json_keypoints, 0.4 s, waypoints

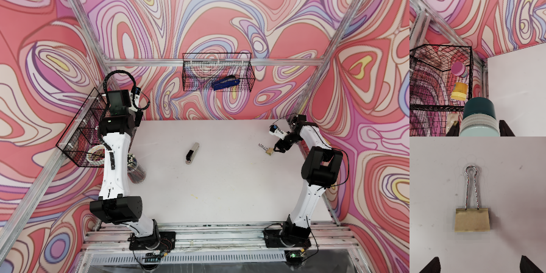R 461 -376 86, 28 21 -94, 71 -71 6, 77. L 432 389 388, 79 30 -53, 1 -88 -48, 34. Camera -124 67 892, 64 -1 -77, -1 -100 0
{"right": {"points": [426.9, -400.5, 198.3, 426.5, -341.6, 83.0, 495.0, -410.0, 88.7]}, "left": {"points": [336.7, 353.2, 452.5, 431.8, 365.1, 375.5, 431.5, 412.4, 401.3]}}

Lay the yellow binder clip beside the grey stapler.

{"right": {"points": [427.0, -395.2, 183.6, 418.6, -330.2, 71.7, 489.4, -398.1, 70.0]}, "left": {"points": [338.9, 352.8, 449.2, 432.6, 369.3, 373.2, 433.0, 406.4, 393.4]}}
